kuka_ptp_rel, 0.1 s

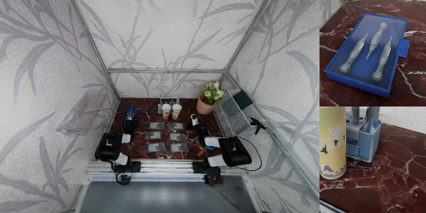R joints 7 84 18 45 -8 -10, 365 -231 106, 90 26 -35, 32 -94 11, 94. L joints -3 88 21 40 -19 -6, 370 339 80, 85 28 -44, 29 -96 -5, 94. Camera -111 53 895, 63 1 -77, 1 -100 0

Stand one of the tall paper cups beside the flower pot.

R: PTP_REL {A1 -0.56, A2 0.27, A3 3.40, A4 -2.40, A5 -5.34, A6 -0.03}
